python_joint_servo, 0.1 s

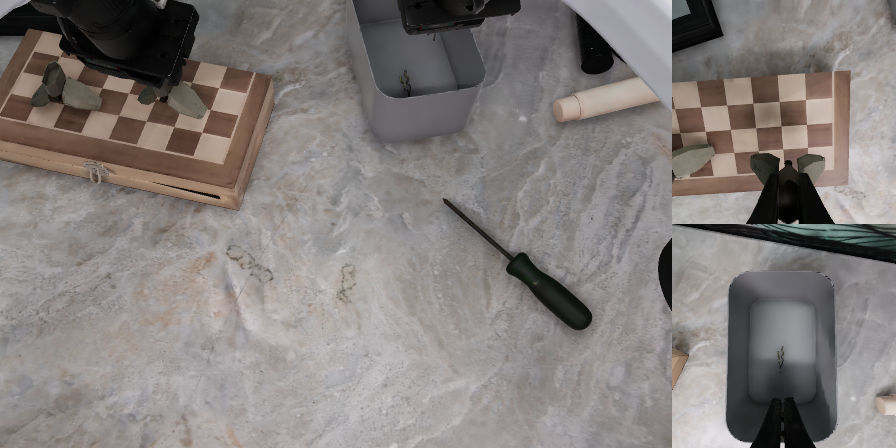R joints 22 132 126 -56 6 11, 524 -111 147, 47 8 -88, 17 -99 0, 3. L joints -18 125 115 -64 1 0, 464 146 131, 26 -11 -96, -32 -95 2, 14. Camera 56 2 630, 44 -3 -90, -2 -100 2
right.servo_j([0.387, 2.307, 2.201, -0.983, 0.102, 0.191])
right.gripper.move(0.003)
left.servo_j([-0.318, 2.181, 2.012, -1.119, 0.020, 0.003])
left.gripper.move(0.014)

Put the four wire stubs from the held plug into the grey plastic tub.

right.servo_j([0.387, 2.307, 2.202, -0.983, 0.101, 0.191])
right.gripper.move(0.000)
left.servo_j([-0.315, 2.174, 2.004, -1.118, 0.012, -0.002])
left.gripper.move(0.000)
